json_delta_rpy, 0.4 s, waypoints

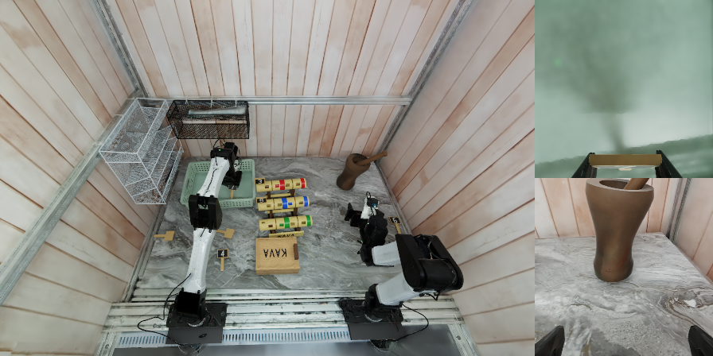R 366 -346 109, 96 -18 -23, -18 -98 1, 93. L 533 218 61, 15 -2 -99, -17 -99 -1, 43. Camera -118 62 904, 63 -1 -77, -2 -100 0

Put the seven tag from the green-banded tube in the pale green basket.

{"right": {"position": {"x": 0.0, "y": 0.0, "z": 0.2}}, "left": {"position": {"x": 1.6, "y": -0.3, "z": 2.6}, "rotation": {"roll": -0.1, "pitch": -0.5, "yaw": 0.0}, "grip": 0.37}}
